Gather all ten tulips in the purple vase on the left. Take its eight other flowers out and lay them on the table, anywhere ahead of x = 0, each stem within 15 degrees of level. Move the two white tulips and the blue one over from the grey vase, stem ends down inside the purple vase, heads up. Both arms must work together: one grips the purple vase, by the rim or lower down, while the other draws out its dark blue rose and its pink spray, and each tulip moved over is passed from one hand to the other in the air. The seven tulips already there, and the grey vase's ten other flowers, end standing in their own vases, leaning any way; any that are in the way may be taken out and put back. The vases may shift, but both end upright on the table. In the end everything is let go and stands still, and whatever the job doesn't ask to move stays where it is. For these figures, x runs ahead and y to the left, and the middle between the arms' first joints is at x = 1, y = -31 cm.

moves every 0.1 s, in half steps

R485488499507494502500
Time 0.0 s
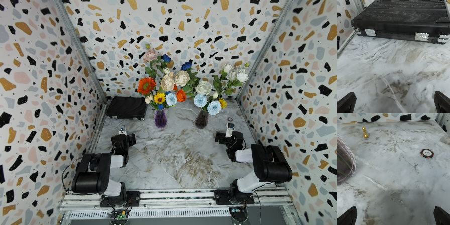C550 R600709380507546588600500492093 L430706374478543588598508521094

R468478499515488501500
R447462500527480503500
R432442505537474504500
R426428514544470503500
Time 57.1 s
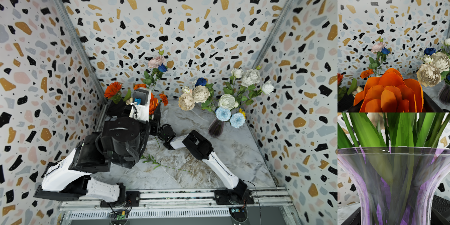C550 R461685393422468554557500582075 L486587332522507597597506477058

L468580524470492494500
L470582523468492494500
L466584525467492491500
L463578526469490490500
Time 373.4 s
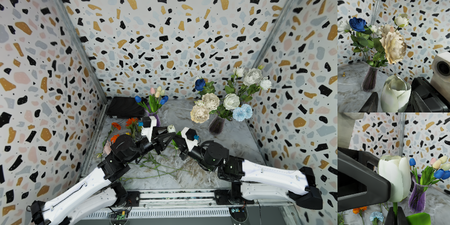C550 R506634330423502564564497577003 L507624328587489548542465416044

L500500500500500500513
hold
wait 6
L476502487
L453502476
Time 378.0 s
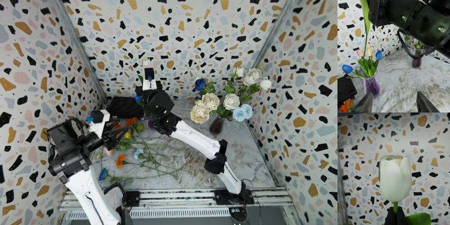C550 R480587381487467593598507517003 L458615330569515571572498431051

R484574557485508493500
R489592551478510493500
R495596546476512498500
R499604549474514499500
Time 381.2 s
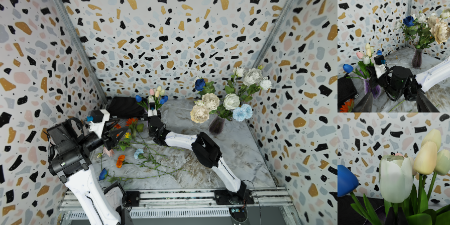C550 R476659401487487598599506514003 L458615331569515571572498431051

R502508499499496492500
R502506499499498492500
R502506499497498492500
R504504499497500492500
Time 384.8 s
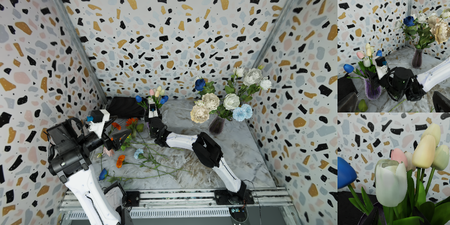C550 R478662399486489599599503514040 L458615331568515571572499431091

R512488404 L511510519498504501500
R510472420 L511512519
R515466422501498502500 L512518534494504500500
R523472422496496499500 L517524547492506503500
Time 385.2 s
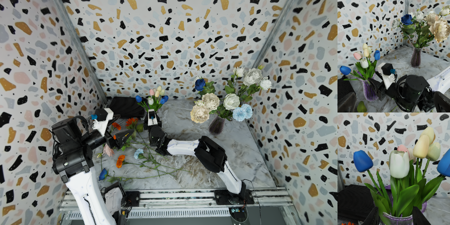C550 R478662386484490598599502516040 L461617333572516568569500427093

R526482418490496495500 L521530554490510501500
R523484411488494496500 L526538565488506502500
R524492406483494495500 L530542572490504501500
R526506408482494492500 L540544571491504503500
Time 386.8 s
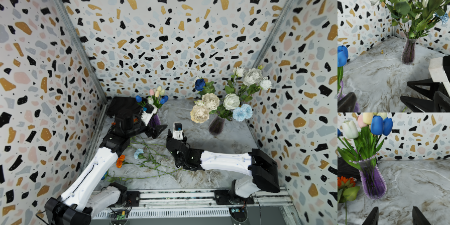C550 R511666358486524596599510512040 L495642355578527556559495420093

R575546479477504495500 L547526536507490495500
R579552478475502494500 L553522534508490493500
R593556475473504495500 L565528538508490493500
R577548479477504495500 L551524530506492494500
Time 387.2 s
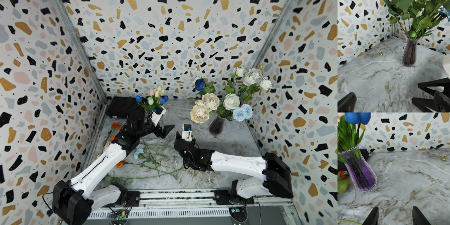C550 R522670356488533594599512508040 L505647359578526557560496420093

R577544477477504495500 L550522533508488493500
R580548475475502494500 L556518531509488490500
R598550471472504493500 L567524533511488490500
R579540476476502494500 L552524526507490491500
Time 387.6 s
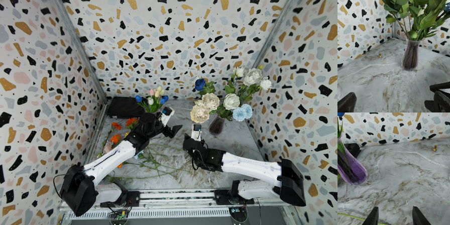C550 R534672354490541591599515504040 L515653363577524559562497421093

R572524474478500493500 L550522527509488490500
R574512476478498491500 L557516528510488488500
R588500473475498490500 L569522533510488488500
R570504475480498490500 L553518523509490488500
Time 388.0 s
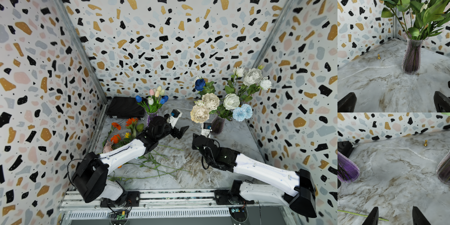C550 R545669352491547588598517501040 L524660366575523562564498423093

R560490476481496490500 L549506525510488486500
R554478479483494489500 L556494527513488483500
R562458478484494491500 L569502533514488485500
R550466480488494491500 L557500524512492485500
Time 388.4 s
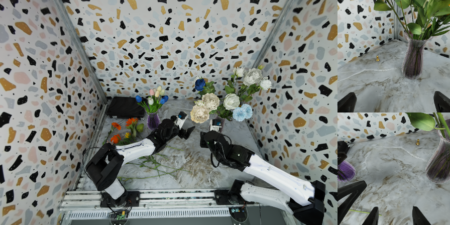C550 R553662351491551585598518499040 L534666370574520565566498425093

R549470478486492490500 L555498523512490485500
R551476477483490487500 L559494523513490483500
R562464478483492489500 L573500527515488482500
R547470477486492490500 L559502517512492485500
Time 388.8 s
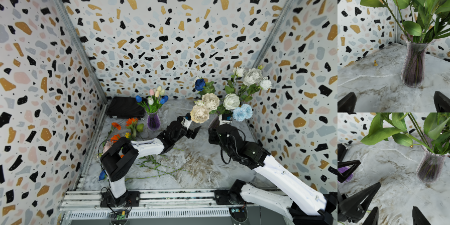C550 R562654350492554583598518497040 L544670373572515567568499427093

R544472474486490490500 L558508513512490485500
R546476475483488489500 L559504517513488483500
R558464477482490492500 L573508520515488482500
R541476477485488493500 L553510513512490485500
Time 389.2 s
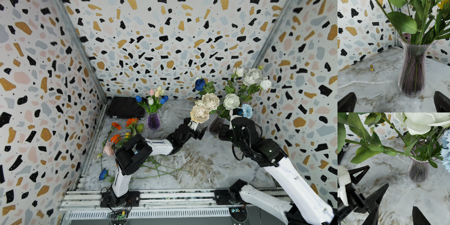C550 R571644349493557582598518496040 L554675375571510570571500429093

R531480474485486493500 L554512508510490488500
R527488475482484492500 L557510511512488485500
R541474477483488493500 L572514517515488484500
R526482478487486494500 L551518511510490488500
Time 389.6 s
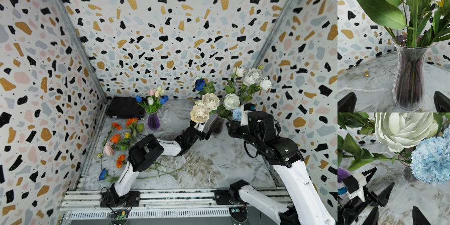C550 R579636347493559581598518495040 L564679378568503573573500432093

R520488478485484495500 L551526507509490490500
R518492479483482495500 L557522509511490490500
R530478483484486497500 L572522512514488486500
R536470489486484497500 L567534510511488490500
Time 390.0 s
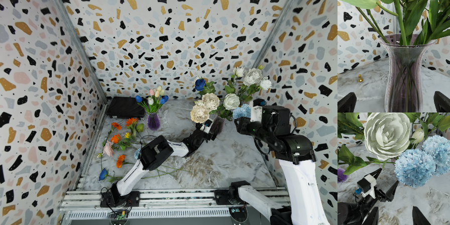C550 R586630347494562579598517494040 L574683380566496575576500434093

R538468495487482498500 L561542504510490492500
R521486493487480498500 L537526502507492495500
R515496507489476500500 L515510501505494496500
R518498519491474499500 L502500499503496497500
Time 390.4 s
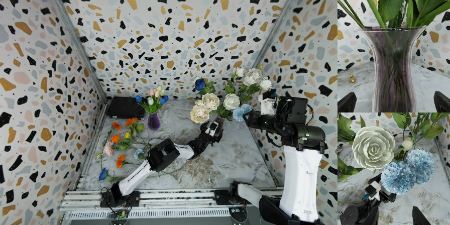C550 R594625350493565576599516495040 L581688380564494576577501436093

R533486526497478499500 L498498501503496497500
R533482539502476499500
R529486545502474499500
R531484551503476501500
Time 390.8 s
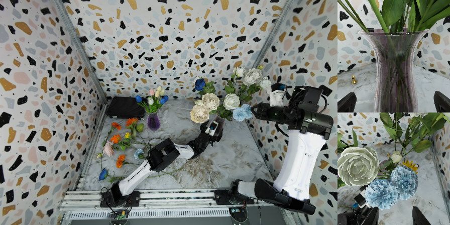C550 R604621358491564577599515499040 L581686380563492577578500437093

R515492537503478501500 L501504497
R514496540503478501500 L503508497
R514498546502476499500 L503510497
R527492563502476499500 L502506499
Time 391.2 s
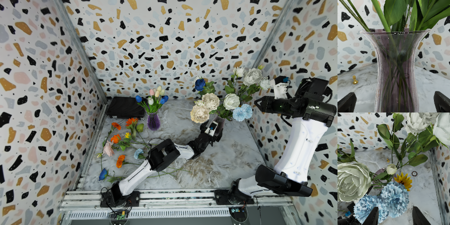C550 R610618366487562578599513506040 L581687380562492578578500437093

R517504547498482501500
R488530538491478499500
R463544526486476497500
R457544528485474495500
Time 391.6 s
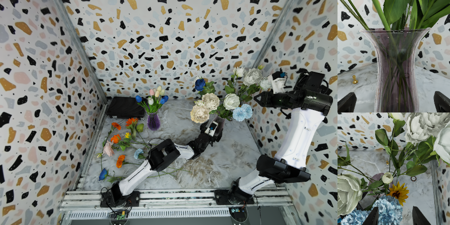C550 R611620374482563575598511513040 L581687380562492578578500437093

R465548532483478495500
R477546525485484495500
R480538516488488496500
R480530509490488495500
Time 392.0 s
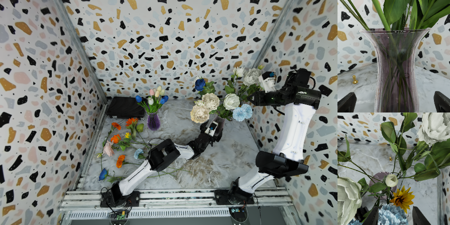C550 R608625378479567571598510519040 L581687380562492578578500437093

R482530509490490497500
R483534511489490498500
R482532509489490498500
R482532509489490498500
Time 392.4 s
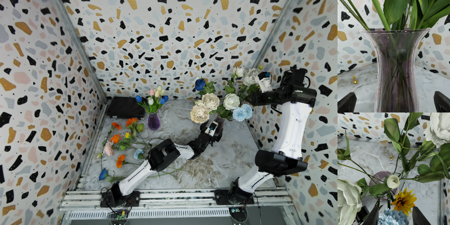C550 R607627380478569569597508522040 L581687380562492578578500437093

R481532507489490498500
R484526504491492499500
R487520498494494500500
R490518497494494500500
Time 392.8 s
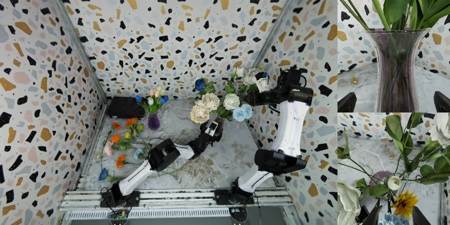C550 R606628381478571567597508523040 L581687380562492578578500437093

R490518497494494500500
R490516497494494502500
R490516497494494502500
R490516497492496503500
R490514497494496502500
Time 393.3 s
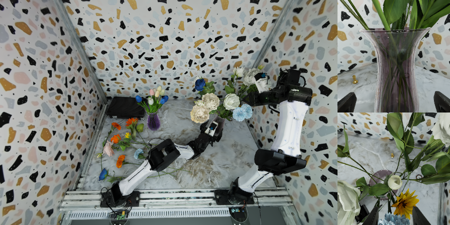C550 R605629381478571566597508525040 L581687380562492578578500437093

R492510496
R497508499
hold
hold
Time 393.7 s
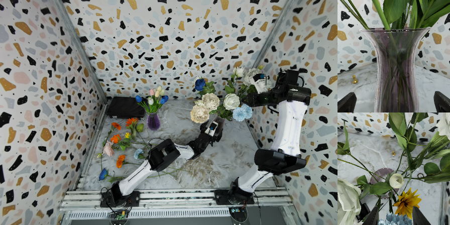C550 R605631381477572565596508525040 L581687380562492578578500437093

hold
L514490514505500496500
L528480530510500492500
L539484543512500492500
L537508544509500497500
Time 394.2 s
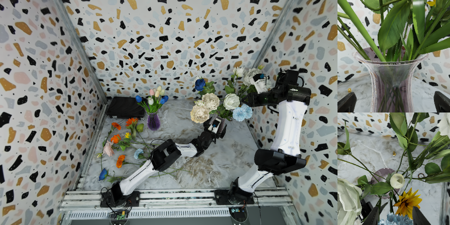C550 R604631381476572565596509526040 L586680384561482577578498438093

L522530537
L517538534502502506500
L515532531
L517522530503502503500
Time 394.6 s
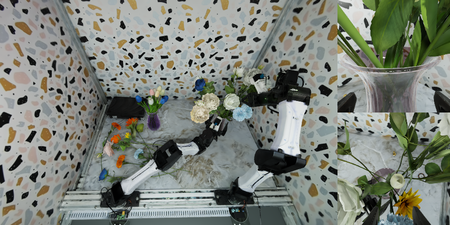C550 R604631381476572565596509526040 L590681389561480577578498438093

L516524526
L513526523501502504500
L512532521
L510532522500502506500
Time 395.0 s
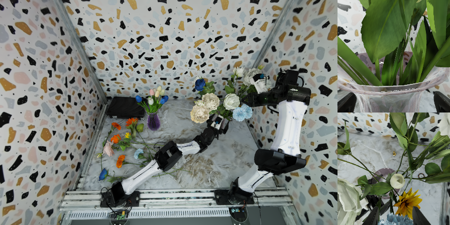C550 R604631381476572565596509526040 L592680391561477576578498437093

L510532522502502506500
L507530519
L504530516500500506500
L500530511498500507500
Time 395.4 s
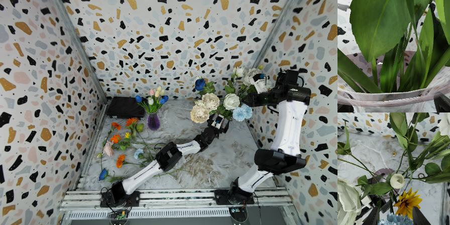C550 R604631381476572565596509526040 L593681393561476576578499437093

L499526509498500505500
L499526509
L499524509
L498522507
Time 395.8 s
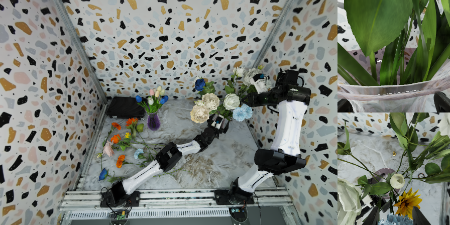C550 R604631381476572565596509526040 L593683394561477576578499438093

L498518507
L499508503
hold
hold
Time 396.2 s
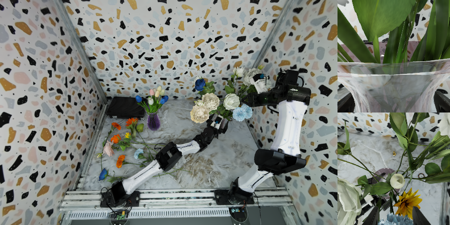C550 R604631381476572565596509526040 L593684394561478576578500438093

L501500497500502500495
L501500497500502500495
L500500500500500500492
L500500500500500500492
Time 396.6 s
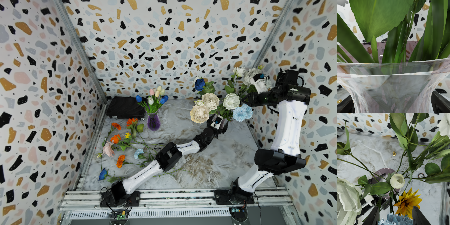C550 R604631381476572565596509526040 L593684394561478576578500437084

L500500500500500500492
L500500500500500500492
L500500500500500500492
L499500498500500500492
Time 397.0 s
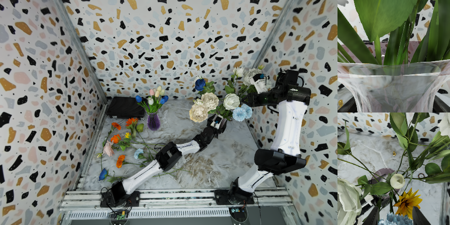C550 R604631381476572565596509526040 L593684395561478576578500437075

L501500497500500500492
L501502497500500500495
L501500497500500500495
L501500497500500500506
